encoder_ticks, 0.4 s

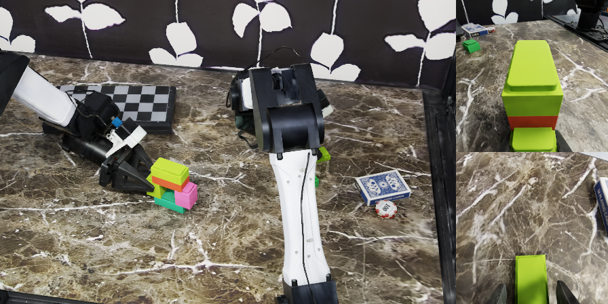R joints 21 129 90 -41 49 77, 465 -278 30, 35 -68 -64, -89 -46 0, 43. L joints -21 125 69 -21 74 77, 303 19 44, -28 -93 -25, -96 29 1, 31. Camera -565 -276 937, 73 12 -67, 16 -99 0
2282,3519,3077,1583,2609,2922,43,1813,3472,2831,1804,2889,2920,31

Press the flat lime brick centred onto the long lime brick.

2271,3533,3054,1635,2596,2892,43,1813,3472,2831,1804,2889,2920,0
